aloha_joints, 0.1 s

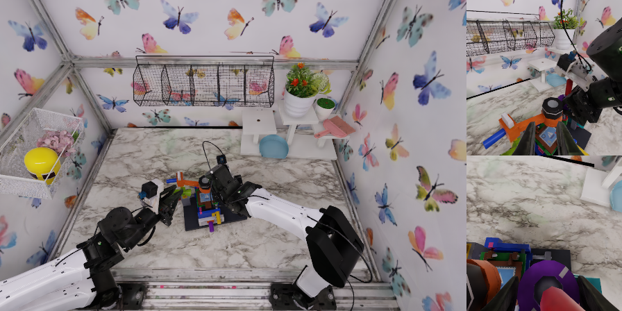R joints 47 91 64 -23 25 22, 330 -52 167, 71 14 -69, 24 -97 5, 60. L joints -50 45 23 19 -16 -1, 234 93 271, 82 -56 -5, -56 -83 0, 25. Camera -125 -75 881, 63 -1 -77, 0 -100 1
[-0.880, 0.792, 0.408, 0.329, -0.283, -0.021, 0.26, 0.826, 1.580, 1.109, -0.397, 0.445, 0.386, 0.62]

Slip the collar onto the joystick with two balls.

[-0.880, 0.792, 0.408, 0.329, -0.283, -0.021, 0.26, 0.827, 1.574, 1.106, -0.392, 0.449, 0.387, 0.61]
